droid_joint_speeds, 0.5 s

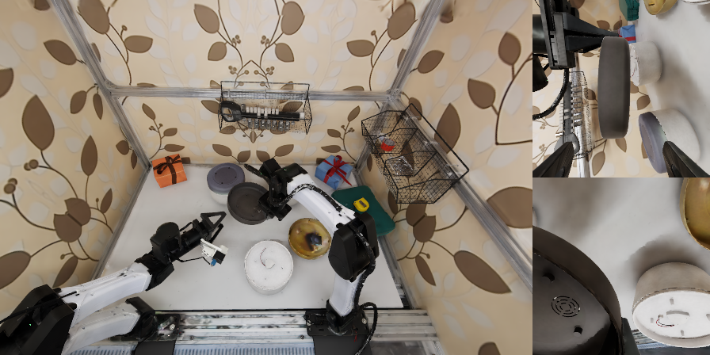R joints 31 104 96 -72 -11 73, 306 -85 174, 4 25 -97, -65 -73 -22, 3. L joints -32 64 18 36 15 103, 274 79 198, 66 -73 -16, 3 23 -97, 81. Camera -117 -52 863, 66 -3 -75, -3 -100 2

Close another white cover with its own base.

[0.00, -0.01, 0.00, 0.00, -0.01, 0.00, 1.00, -0.01, 0.00, 0.01, -0.01, -0.01, 0.00, 0.13]
